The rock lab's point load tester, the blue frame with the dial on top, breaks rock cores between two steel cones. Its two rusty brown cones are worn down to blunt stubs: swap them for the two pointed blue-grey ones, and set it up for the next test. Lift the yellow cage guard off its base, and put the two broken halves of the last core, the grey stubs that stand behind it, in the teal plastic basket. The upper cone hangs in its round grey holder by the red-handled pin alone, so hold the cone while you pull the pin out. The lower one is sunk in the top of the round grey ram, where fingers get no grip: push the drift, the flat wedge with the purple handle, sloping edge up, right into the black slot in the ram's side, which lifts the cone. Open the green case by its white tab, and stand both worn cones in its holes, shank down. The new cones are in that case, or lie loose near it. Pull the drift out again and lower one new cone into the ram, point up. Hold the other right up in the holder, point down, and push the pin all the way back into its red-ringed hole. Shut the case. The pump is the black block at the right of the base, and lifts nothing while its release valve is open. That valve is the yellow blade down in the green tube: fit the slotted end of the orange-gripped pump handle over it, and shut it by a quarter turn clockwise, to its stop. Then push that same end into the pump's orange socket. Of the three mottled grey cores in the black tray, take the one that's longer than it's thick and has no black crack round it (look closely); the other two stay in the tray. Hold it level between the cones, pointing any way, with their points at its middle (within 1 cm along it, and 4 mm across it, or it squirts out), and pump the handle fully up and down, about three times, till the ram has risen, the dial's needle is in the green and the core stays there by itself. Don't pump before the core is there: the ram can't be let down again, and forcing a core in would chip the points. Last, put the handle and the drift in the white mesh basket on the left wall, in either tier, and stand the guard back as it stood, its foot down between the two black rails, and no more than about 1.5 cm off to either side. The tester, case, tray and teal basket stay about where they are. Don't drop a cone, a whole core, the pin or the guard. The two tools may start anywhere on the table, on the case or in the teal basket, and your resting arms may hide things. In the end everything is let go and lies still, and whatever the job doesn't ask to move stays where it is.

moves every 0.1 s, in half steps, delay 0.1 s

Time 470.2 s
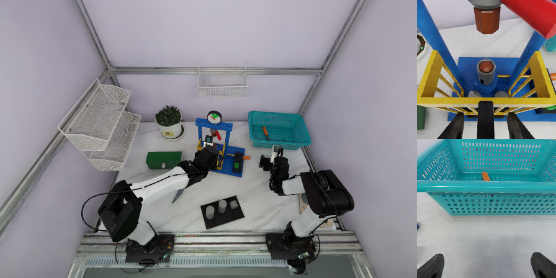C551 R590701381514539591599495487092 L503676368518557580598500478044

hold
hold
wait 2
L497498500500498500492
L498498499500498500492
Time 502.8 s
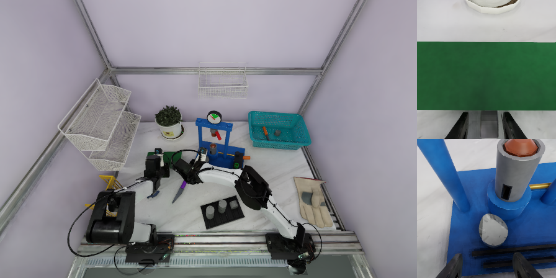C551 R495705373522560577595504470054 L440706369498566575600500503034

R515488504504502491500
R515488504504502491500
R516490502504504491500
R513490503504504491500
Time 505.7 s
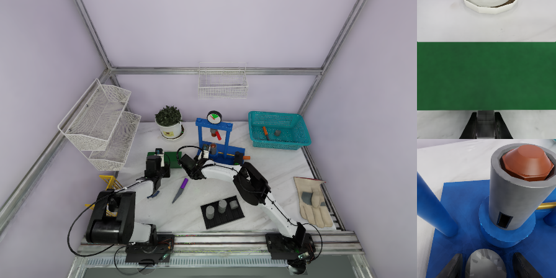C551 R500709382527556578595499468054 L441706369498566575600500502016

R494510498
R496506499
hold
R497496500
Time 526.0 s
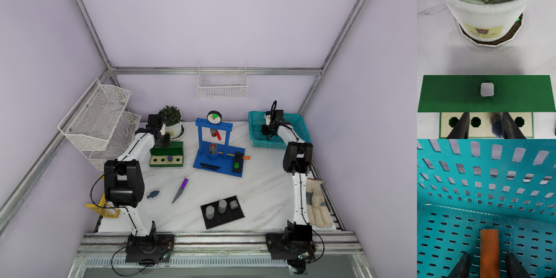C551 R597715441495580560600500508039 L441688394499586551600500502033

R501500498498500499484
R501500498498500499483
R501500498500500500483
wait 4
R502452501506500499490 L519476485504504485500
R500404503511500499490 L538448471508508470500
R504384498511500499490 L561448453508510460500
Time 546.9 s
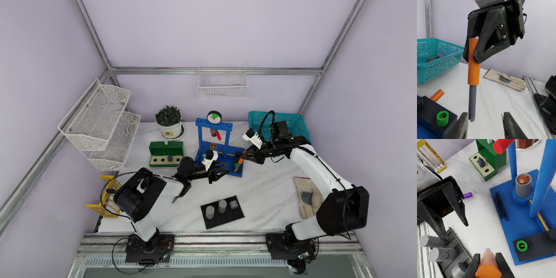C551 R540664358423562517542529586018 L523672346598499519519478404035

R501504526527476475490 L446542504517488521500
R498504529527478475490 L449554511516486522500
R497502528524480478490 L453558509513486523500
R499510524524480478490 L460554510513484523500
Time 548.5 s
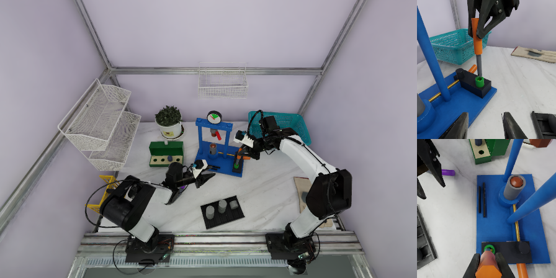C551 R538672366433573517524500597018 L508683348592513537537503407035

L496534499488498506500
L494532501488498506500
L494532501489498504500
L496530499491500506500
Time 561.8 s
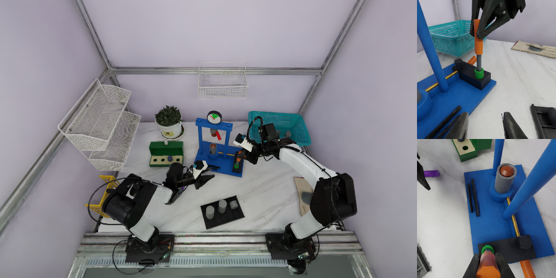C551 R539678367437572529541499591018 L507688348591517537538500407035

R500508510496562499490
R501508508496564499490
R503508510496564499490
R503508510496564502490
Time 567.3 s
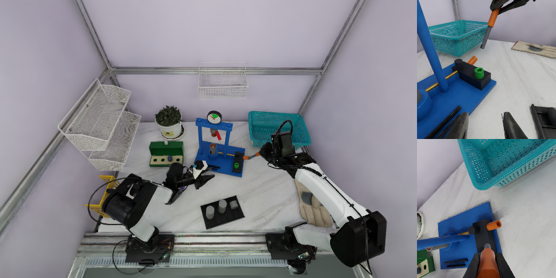C551 R570670368489571569576551460018 L507688348591517537538500407035

R540476523530486533490
R534476521528486529490
R533486526525488527490
R522494530523486525490
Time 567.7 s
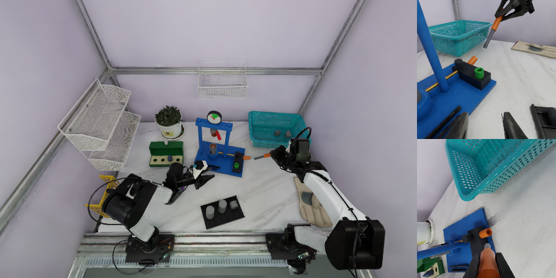C551 R582676369480566572565564460018 L507688348591517537538500407035

R526512532519488527490
R522510530515490519490
R525510529522490524490
R530506530528490529490
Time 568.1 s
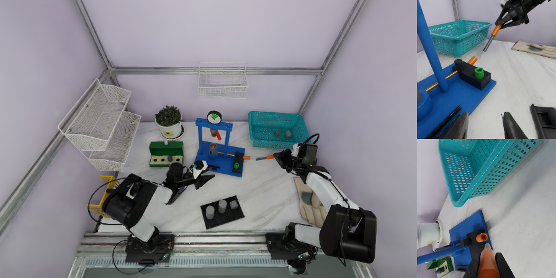C551 R587684370470562572555573460018 L507688348591517537538500407035

R527498528526492525490
R522504530527494528490
R512498534531492529490
R508498532531492526490
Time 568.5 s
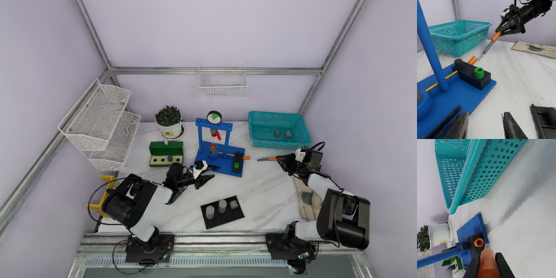C551 R593692371460553575541583462018 L507688348591517537538500407035

R505498529526496522490
R496484532528494516490
R492480534527494513490
R495482529526496509490
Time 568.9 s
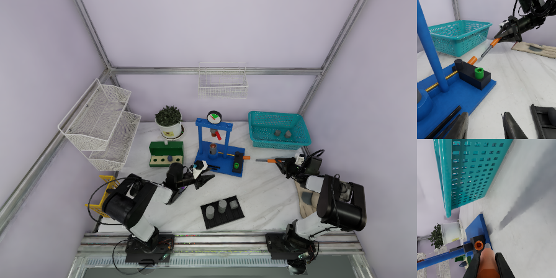C551 R593699372453544576528590466018 L507688348591517537538500407035

R492478527522498504490
R489472524520498500490
R486470525518498496490
R483474522515498494490
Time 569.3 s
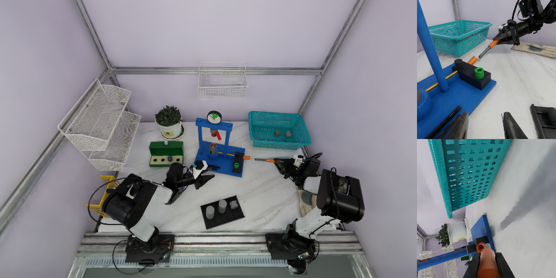C551 R592700374451538578523592469018 L507688348591517537538500407035

R479482521512498494490
R485484519510500493490
R495484519509502494490
R501484518509502494490
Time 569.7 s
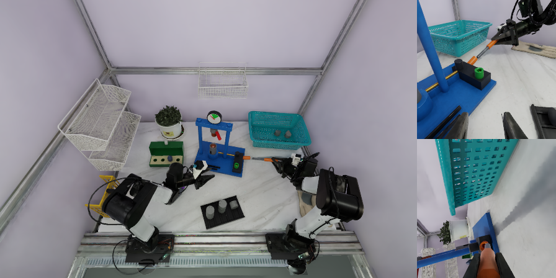C551 R589699374450536578523593471018 L507688348591517537538500407035

R501484518510502493490
R501484518510500493490
R501484516510500493490
R501484516508500493490
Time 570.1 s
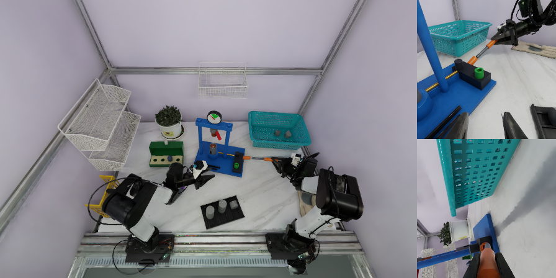C551 R589699375450536579523593472018 L507688348591517537538500407035

R500486513506500495490
R501488511505500496490
R503488510505500496490
R502490507
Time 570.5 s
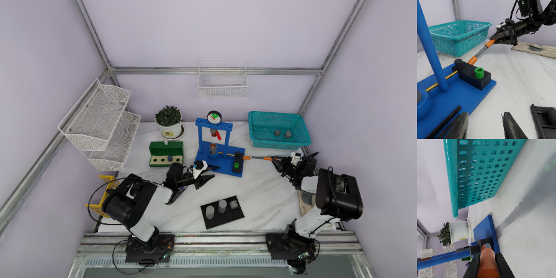C551 R589698376451535580524593474018 L507688348591517537538500407035

R500494503
hold
hold
hold
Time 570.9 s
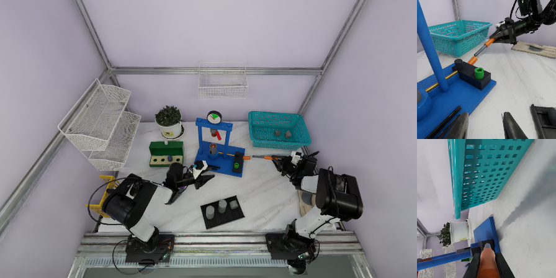C551 R590698377451535580525593475018 L507688348591517537538500407035

R498498499499494502490
R498498499499490502490
R497500498496486502490
R494508491492482504490
R495514486491486506490
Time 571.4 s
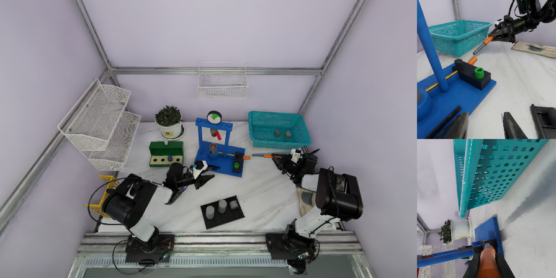C551 R589695378448533579528594478018 L507688348591517537538500407035

R497520485490492507490
R497522485490494507490
R498520486490496507490
R500518487491498506490
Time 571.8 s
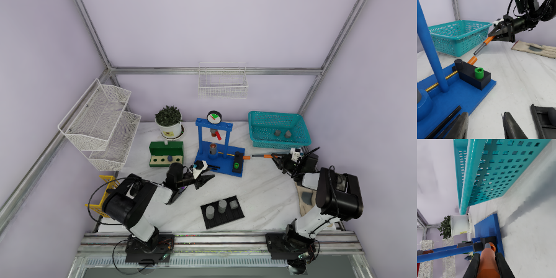C551 R588696378445534576528594479018 L507688348591517537538500407035

R500512490492500504490
R499506494
R500504497
hold
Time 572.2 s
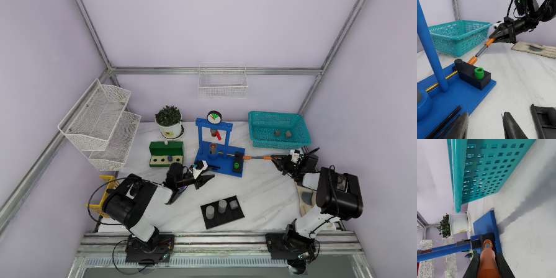C551 R588697377444536575527593476018 L507688348591517537538500407035

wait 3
R494502501
R489502501
R485504503
R484506505
R479508504
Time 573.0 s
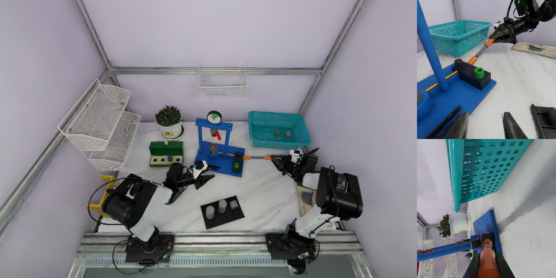C551 R588697377444536574526593475018 L507688348591517537538500407035

R479512504
R480512503
R482512504
R488508503
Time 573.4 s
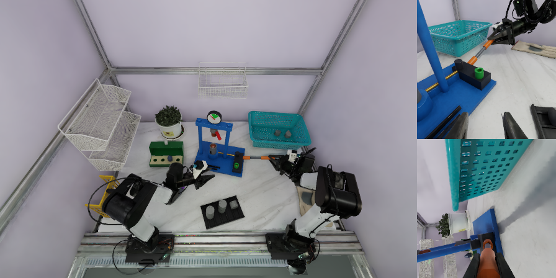C551 R585698377443536574527593475018 L507688348591517537538500407035

R492506501
R494506501
R496506499
R496504499
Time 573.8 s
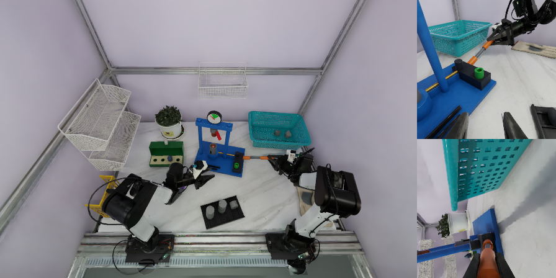C551 R584699378443536574527593475018 L507688348591517537538500407035

R496504499
R497504500
hold
hold
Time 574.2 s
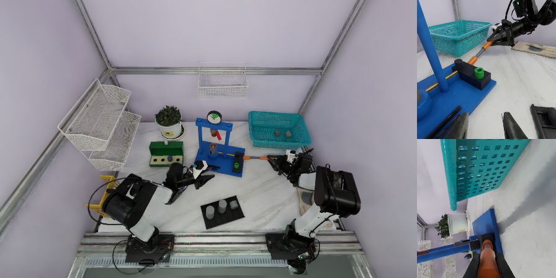C551 R584699377444536575526593475018 L507688348591517537538500407035

hold
hold
R490504503
R482506504
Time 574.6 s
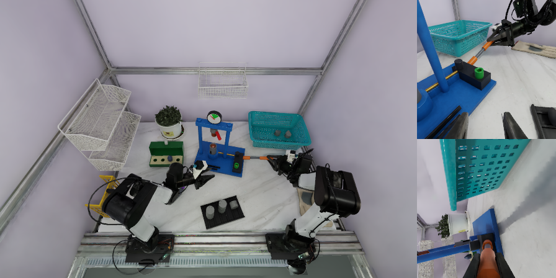C551 R584699378444536575526593475018 L507688348591517537538500407035

R478508506
R486506505
R489504504
R490504503
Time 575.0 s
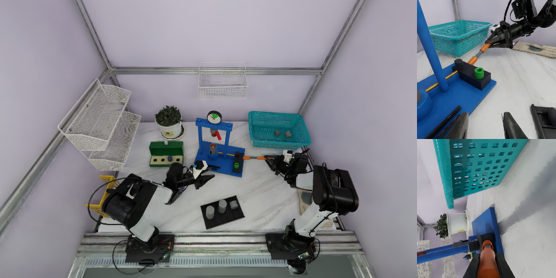C551 R580700378444536575527593475018 L507688348591517537538500407035

R488506503
R486506505
R489506504
R490504503
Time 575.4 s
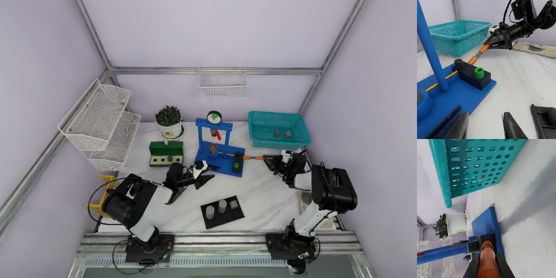C551 R579701379444536575527593475018 L507688348591517537538500407035

R490502503
R490502503
R490502503
R490502503
R490502503
R490502503
R490502503
R490502503
R490502503
R490502503
R490502503
R490502503
R490502503500496500524 L495470504499490504500
R490502503500496500524 L488442506498482509500
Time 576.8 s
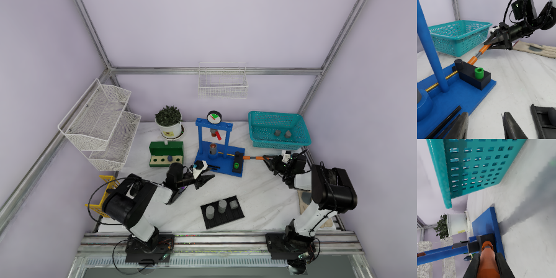C551 R579701379445536575526593475019 L507688348591518537538499407035

R492502501500498500519 L488438506498480509500
R512470494508500499500 L482446514489474514500
R528444486514502498500 L476476515472470524500
R531442473514500498500 L465480519462464529500
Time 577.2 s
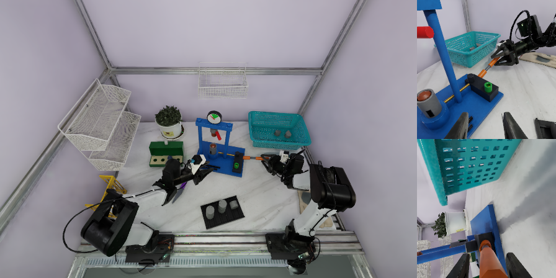C551 R577701379444536575527593475040 L505673350587516546547504412035

R533452460510498497500 L458466518463462532500
R518474443500496493500 L451468518460462532500
R504484432494494488500 L449476514457462533500
R495488444494494491500 L459506504461472528500
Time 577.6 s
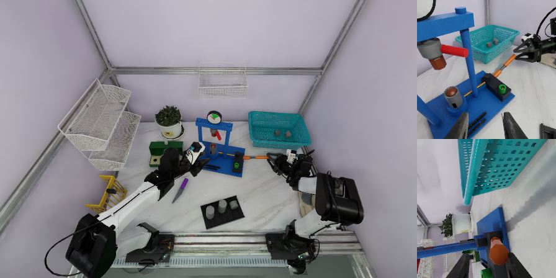C551 R582693374447533578529594480040 L500660355576529559561502421035

R472492448493494487500 L464526500462474526500
R450504447488496483500 L469538501462478526500
R431504439486498479500 L474528508463478525500
R450504454488500483500 L481518508473482519500
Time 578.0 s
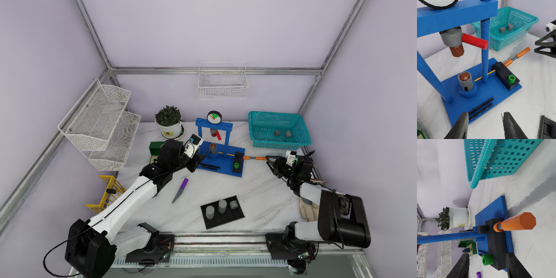C551 R578690369447536577535592481040 L496658357565543562569498428035

R459508461488506483500 L479508504474480518500
R458516463483510482500 L476498502474478521500
R440512457483508482500 L475482506474476521500
R461508465487508487500 L479488504479480517500
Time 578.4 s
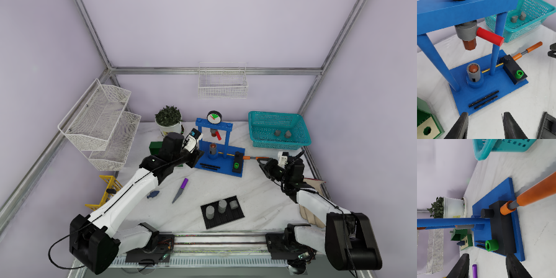C551 R564687362447542574544588482040 L493656360554555563577497436035

R469508471485512486500 L478500499478480519500
R464506475487514485500 L478512493474478521500
R442494471489510484500 L480504497476476522500
R462484484494512488500 L481502495481480518500
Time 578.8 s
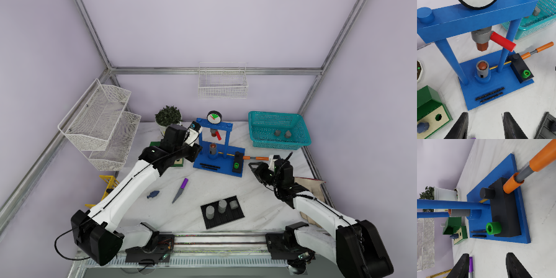C551 R553688355449550570551583478040 L490651362545563563583498444035

R469494491491516486500 L483510492485486513500
R464508490489516481500 L489518489488492509500
R445518483484512478500 L493520490490494507500
R464518488486512482500 L498514493494496505500
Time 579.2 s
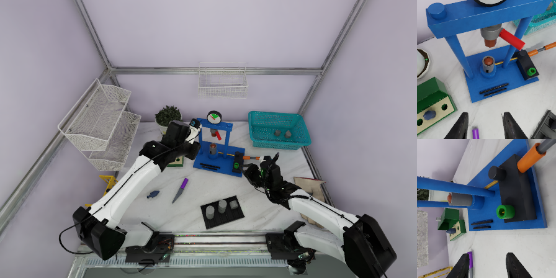C551 R542687352453555569557579476040 L488650362538568563586500449035

R469508491491514483500 L499512494494498505500
R463498489493514482500 L500508497
R442492483495512481500
R460492490497510485500
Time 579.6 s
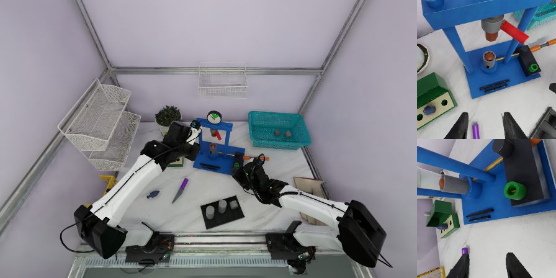C551 R531689349458562566563573472040 L488652361536571561586500450035

R468496493495514484500 L502496501
R466500492495514481500
R445498486495510481500
R464498488495508484500
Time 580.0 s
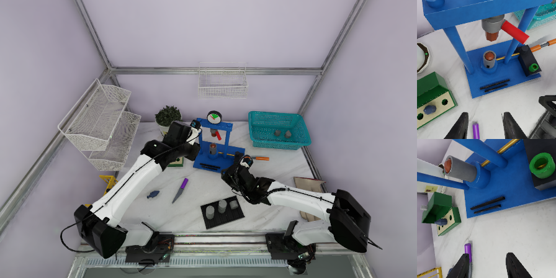C551 R519688346462565565567568471040 L488652361535571561586500450035

R469500491496510482500
R466504492496512479500
R445504486495508476500
R464506488495508481500
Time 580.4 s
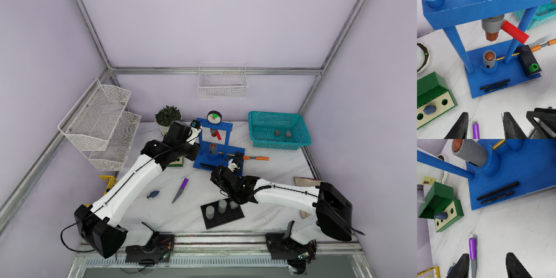C551 R508687344466568564571564470040 L488652361535571561586500450035

R470508490496508479500
R469510491495510476500
R449510488495508474500
R469512488495506476500
